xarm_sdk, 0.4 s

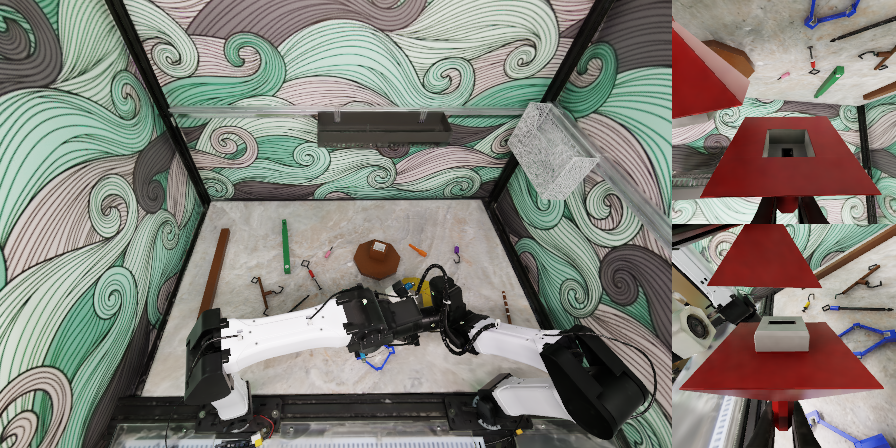R 163 -37 132, -11 97 -22, 86 -2 -51, 12. L 209 39 233, 79 14 -60, -19 98 -3, 16. Camera -135 75 876, 65 -1 -76, -1 -100 1
right.set_servo_cartesian([162.6, -37.0, 131.6, -113.2, -56.1, 26.1])
right.set_gripper_position(114)
left.set_servo_cartesian([208.8, 38.9, 232.6, -177.5, 52.8, -167.1])
left.set_gripper_position(150)

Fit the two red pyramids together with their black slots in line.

right.set_servo_cartesian([165.4, -9.5, 150.0, -106.5, -58.9, 21.0])
right.set_gripper_position(0)
left.set_servo_cartesian([211.0, 34.8, 260.1, -166.2, 57.6, -159.0])
left.set_gripper_position(0)
